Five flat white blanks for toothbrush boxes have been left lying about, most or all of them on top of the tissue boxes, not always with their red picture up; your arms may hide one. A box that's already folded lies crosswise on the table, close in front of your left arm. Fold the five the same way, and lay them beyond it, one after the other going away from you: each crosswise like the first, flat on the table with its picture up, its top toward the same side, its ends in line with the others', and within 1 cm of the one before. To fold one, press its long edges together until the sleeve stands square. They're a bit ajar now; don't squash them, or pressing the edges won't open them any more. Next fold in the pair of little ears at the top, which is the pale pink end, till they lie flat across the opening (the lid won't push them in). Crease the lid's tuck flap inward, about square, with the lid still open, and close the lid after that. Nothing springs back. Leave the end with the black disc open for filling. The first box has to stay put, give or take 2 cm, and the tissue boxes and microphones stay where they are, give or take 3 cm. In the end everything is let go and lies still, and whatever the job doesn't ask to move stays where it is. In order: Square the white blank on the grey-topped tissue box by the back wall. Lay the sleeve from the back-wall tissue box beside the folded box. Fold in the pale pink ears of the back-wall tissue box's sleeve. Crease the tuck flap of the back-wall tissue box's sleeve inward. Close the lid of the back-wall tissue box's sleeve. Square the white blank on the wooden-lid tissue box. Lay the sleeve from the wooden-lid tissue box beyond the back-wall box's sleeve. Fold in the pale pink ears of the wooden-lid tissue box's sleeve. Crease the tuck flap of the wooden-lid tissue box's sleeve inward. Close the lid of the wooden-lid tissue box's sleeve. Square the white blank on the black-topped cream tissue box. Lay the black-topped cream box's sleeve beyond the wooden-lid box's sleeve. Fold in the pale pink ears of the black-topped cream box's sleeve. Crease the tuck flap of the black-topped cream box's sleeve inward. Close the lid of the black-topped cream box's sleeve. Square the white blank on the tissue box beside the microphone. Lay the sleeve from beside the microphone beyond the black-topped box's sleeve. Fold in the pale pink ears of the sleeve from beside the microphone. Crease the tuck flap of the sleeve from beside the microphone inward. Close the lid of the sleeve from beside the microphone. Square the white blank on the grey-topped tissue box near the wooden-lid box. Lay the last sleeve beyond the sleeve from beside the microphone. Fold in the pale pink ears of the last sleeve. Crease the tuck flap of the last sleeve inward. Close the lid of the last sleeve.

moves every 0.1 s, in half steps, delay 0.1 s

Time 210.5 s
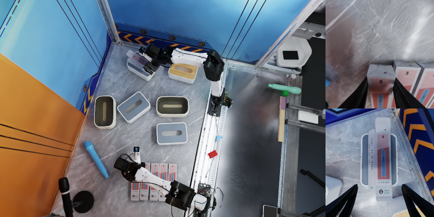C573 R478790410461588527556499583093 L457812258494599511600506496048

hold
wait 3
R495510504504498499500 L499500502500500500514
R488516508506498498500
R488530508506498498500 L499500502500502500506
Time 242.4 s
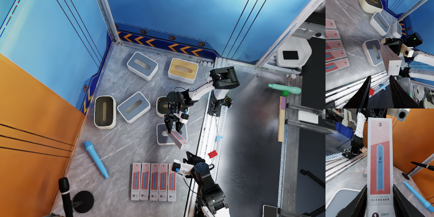C573 R507778300489509401414450505048 L523753268465564569533440573050

R424506527512564497490 L456444480497462505526
R400504536512576497490 L422460504492446509515
R378502547510584497490 L396474535490438509507
R368506556507588496490 L382478552491436511500
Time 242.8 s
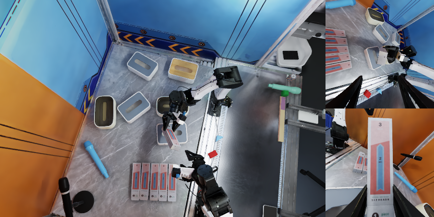C573 R497778305460514410419448528048 L514746269451565559521443580076

R360502562503590497490 L378474559496436516500
R353494567501592502490 L374464560502436520500
R353490567495590506490 L373462558505436524500
R359488567494590508490 L373458556506436527500
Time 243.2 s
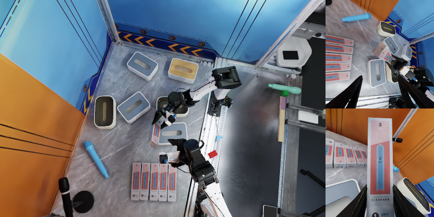C573 R480780313428518433435448556048 L496749283435567537501452588076

R381484556491582511490 L373466556504438528500
R399480547489574512490 L374476554502440529500
R427478534489560514490 L384482545502444527500
R445478525489548514490 L396486535502450527500
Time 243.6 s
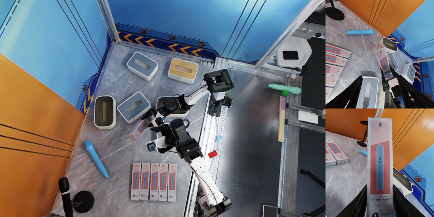C573 R466781318409516462460448575048 L474750296420559515481453586076

R465480510491532511490 L416490519500460523500
R478482496493520511490 L431496508499466519500
R482480497494512508490 L450496500500476515500
R483482499494510508490 L462496499501482510500
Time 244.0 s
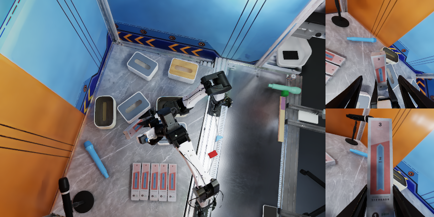C573 R465781317406514468466448578048 L464752300416554504474453584076

R482484503496508507490 L477492494500486508500
R484486503496508507490 L486486494502490508500
R484486503496506507490 L492484494502492508500
R486486502496506507490 L494486493502492506500
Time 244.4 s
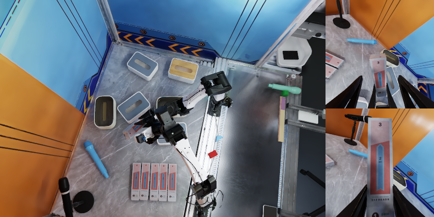C573 R464780317406513470468448579048 L462753300415553502472452583076

R488488501495504506490 L495486491500492506500
R494490500497504503490 L495488491500492506500
R496494499 L496490493499494504500
L498494494
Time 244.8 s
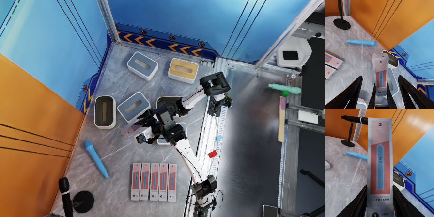C573 R463778317405510472471449581048 L462751300414551501472451582076

hold
L501504498
L502506499
L500504500
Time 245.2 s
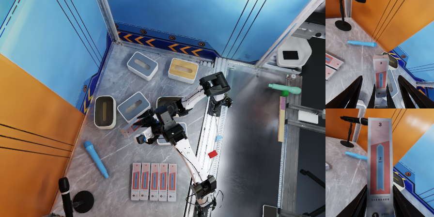C573 R462778317404510472471449581048 L462751299414550500471451582076

hold
hold
hold
L487504506
L476510509500506500500
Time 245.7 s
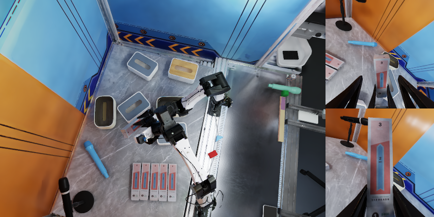C573 R462778317404510472471449581048 L461751299414551499471451582076

L455522509
L438530508502506499500
L440538509502504499500
L449542511
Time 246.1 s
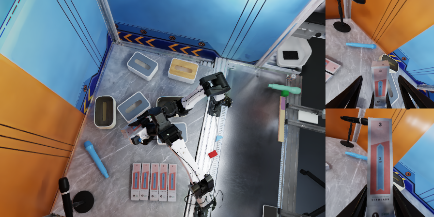C573 R462778317404510472471449581048 L453753298413549498470450581076

L468534512501506498500
L479524513502506499500
L488516510502504499493
L493516511502504499493
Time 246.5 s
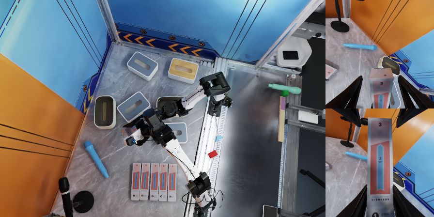C573 R462778317404510472471449581048 L448756298413549498470449581074

L497518509
L498516509
L498518507499506496500
L498518507499506496500
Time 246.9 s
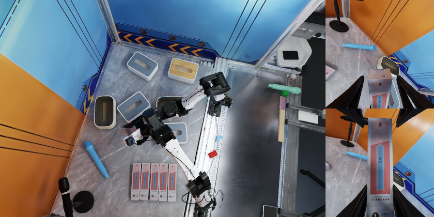C573 R462779317405511472471449581048 L448756298413549499470449581070

L500514506499504496491
L499506504499504498491
L501502504500502500495
hold
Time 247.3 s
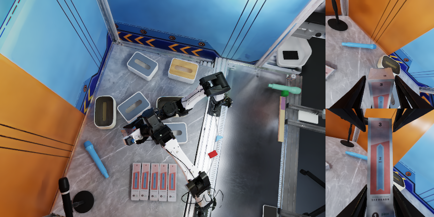C573 R462779317405511472471449581048 L448758299414550500471450581062

hold
hold
L500498500500500500478
L500498500500500500478
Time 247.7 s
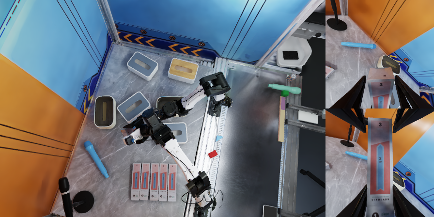C573 R462779317405511472471449581048 L448758299414550500471450582051

L502498499500500500489
L502498499500500500493
L500498500500500500492
L500498500500500500492
R502498501501500502515
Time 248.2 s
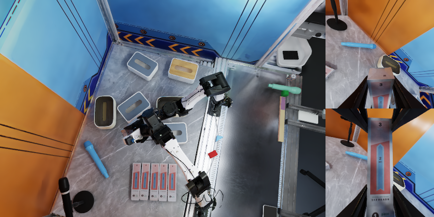C573 R463779317405511472471449581048 L448758299414550500471450582048

R502498501501500502515
R516498506501500502530
R531496512501500502519
R560494520500500500510
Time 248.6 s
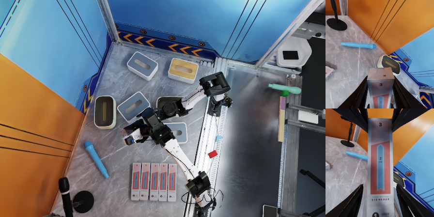C573 R463780318405512472470449580080 L448758299414550500471450581048

R585484527
R585472527498500507514 L504504499483510492490
R575474522498500507514 L508508498465522487490
R566486518499500504508 L508504491448534478490
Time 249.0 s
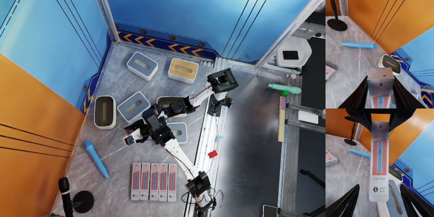C573 R475778322405512472470449580093 L448758299415552500473455585048

R566490518 L506502484438540473490
R555488515 L503498474432548468490
R545490512 L502502466427552465490
R528500509 L503508460427560465490
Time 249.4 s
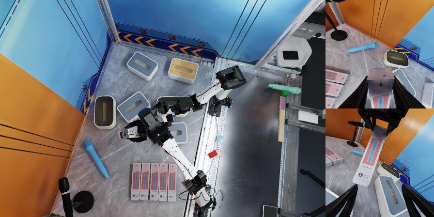C573 R483775324405508471471449581093 L447755297422563501491487599048

R519510507 L502512458429564465490
R514514504 L502524451434568467490
R512512505 L500526450440572468490
R512510505 L501538448444574466490
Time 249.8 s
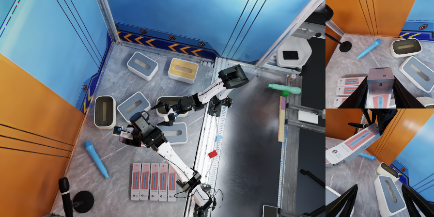C573 R484776324405510472471449581093 L446758289434575502522517596048

R509508503 L501536448449574467490
R507502502 L501538454455574469490
L502544458459574468490
L499558461463576467490
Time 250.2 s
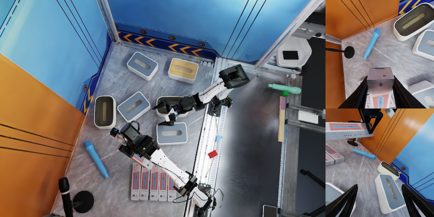C573 R485776324405510472471449581093 L445762281446584503551530580047

L497570461466576464490
L497584463470576463490
L499592463474576460490
L502598466482576460490
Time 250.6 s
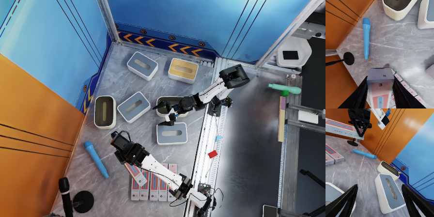C573 R485776324405510472471449581093 L442775271465594504582529549047

L505606467485576456490
L506614471491574457490
L507618473497572455490
L507610481503564460490
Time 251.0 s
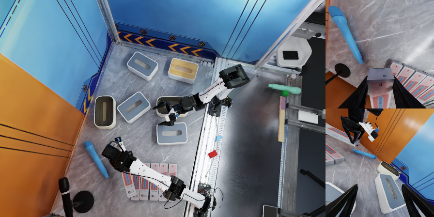C573 R485776324405510472471449581093 L441790265485599505597514521047

L508598483508554464490
L508574491511542474490
L510554497513534480490
L509536502510522485490
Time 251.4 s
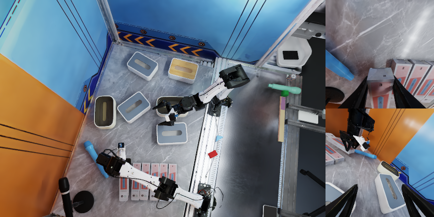C573 R485776324405510472471449581093 L440805261501600507600499499047

L509528502509512487490
L509518502507506489490
L511508501506502492490
L509504503504500493490
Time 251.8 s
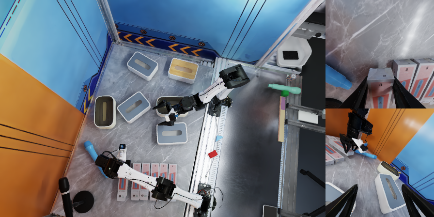C573 R485776324405510472471448581093 L440808261504600509600497493047

L511504503504498493490
L511504503504498493490
L512504505504498493490
L511504503504498493490
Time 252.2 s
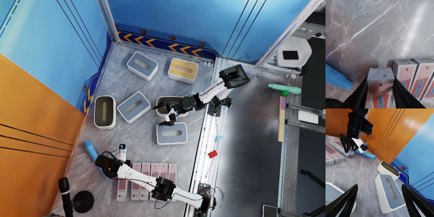C573 R485776324405510472471448580093 L440808261504599510600496493047

L511504501502498493490
L508504498
L504506499
L501504498
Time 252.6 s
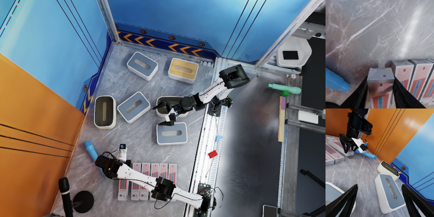C573 R485776324405510472471448580093 L441809261507599511600493493047

hold
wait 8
L499504502501498502490
L497512505501498504490
L503516503
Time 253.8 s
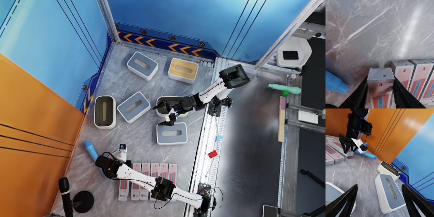C573 R485776324405510472471448580093 L442810261509599511600492494048

L507508504
L504490505505498509490
L504480507505498509490
L502480508504500507490
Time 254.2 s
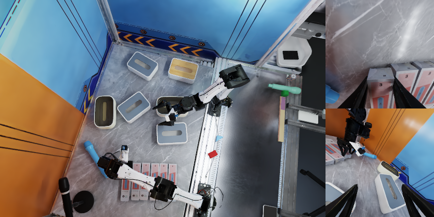C573 R485776324405510472471448580093 L444814260509599510599491495048

L505482509504500505490
L504482507
L504482507
L505482509
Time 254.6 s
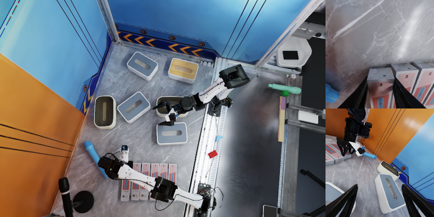C573 R485776324405510472471448580093 L444814260509599510600492495048

L505480509
L504480507
L504482507
L500482506
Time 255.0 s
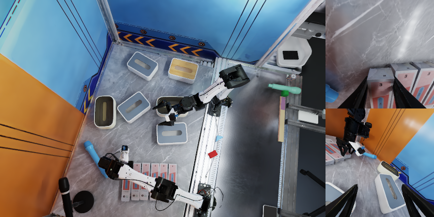C573 R485776324405510472471448580093 L444813260509599511600492496048

L497486505
L497492503
L497498503
hold
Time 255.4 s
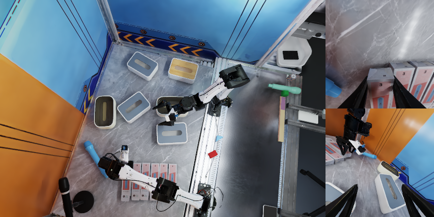C573 R485776324405510472471448580093 L444812260507599512600493496048

hold
hold
L500502500500500500514
hold
hold
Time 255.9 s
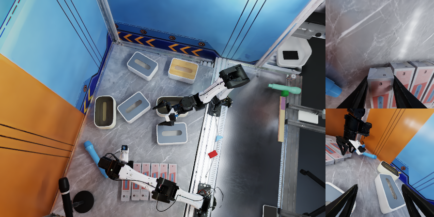C573 R485776324405510472471448580093 L444812260507599512600494496060

L500502500500500500491
L500502500500500500490
L502502499500500500494
hold
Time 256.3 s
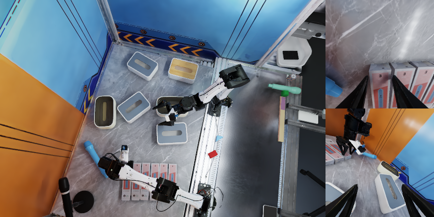C573 R485776324405510472471448580093 L444812260507599512600494496051

hold
L500496500
L498494501500500500506
L498496501500500500506
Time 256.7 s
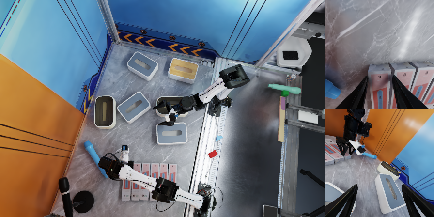C573 R485776324405510472471448580093 L444813260507599512600493496053

L498494501
L498496501
L500496500
hold
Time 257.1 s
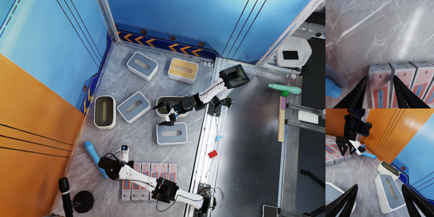C573 R485776324405510472471448580093 L443812260507599512600494496056

L504496499499500498506
L504492499499500498506
L504482499499500498514
L502476499499500498511
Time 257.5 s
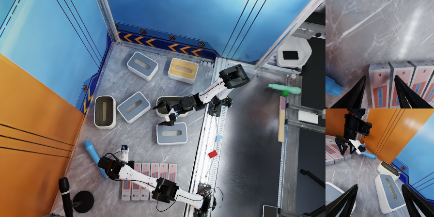C573 R485776324405510472471448580093 L444809260506599512600494496069

L504464499501500502527
L506460498501500504522
L509444495501500504511
L507418496503500510500
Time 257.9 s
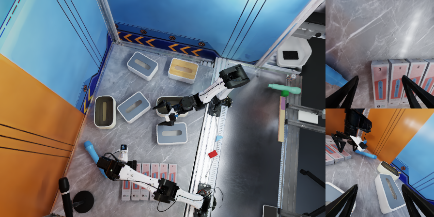C573 R485776324405510472471448580093 L444805260505599512600495496093

L502412499506500513500
L502418499506500513500
L502444499503500510500
L501470498
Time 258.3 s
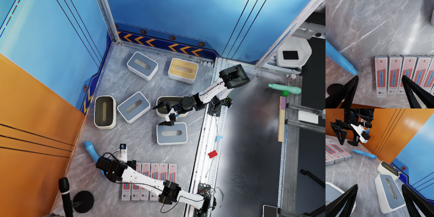C573 R485776324405510472471448581093 L443791261497599516600504496093

L503492497
hold
L500506500
L500508500
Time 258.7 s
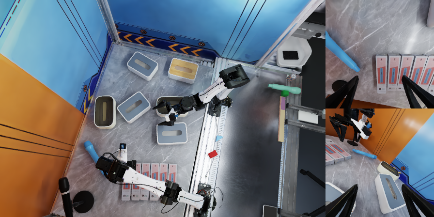C573 R485776324405510472471448581093 L443788260497599516600504496093

L498508501
L498510501
L498510501
L498510501
L498510499
L498510499
L499510498
L499508498
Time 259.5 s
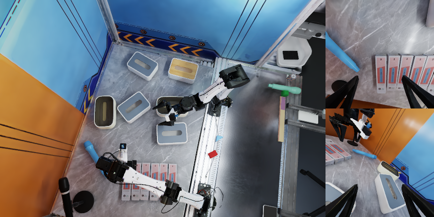C573 R485776324405510472471448581093 L444788261497599516600504496093

L499508498
L498504499
hold
hold
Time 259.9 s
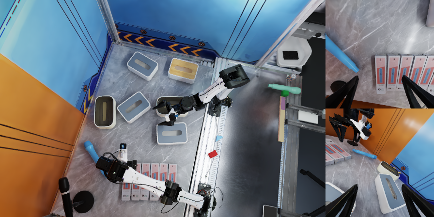C573 R485776324405510472471448580093 L444789260497599515600503496093

hold
hold
hold
hold
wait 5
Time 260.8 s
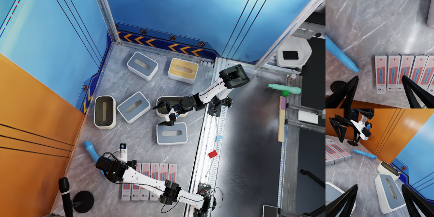C573 R485776324405510472471448580093 L443789260497599515600504496093

hold
hold
hold
hold
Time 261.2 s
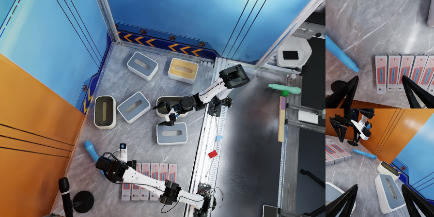C573 R485776324405510472471448580093 L443789260497599515600504496093

done
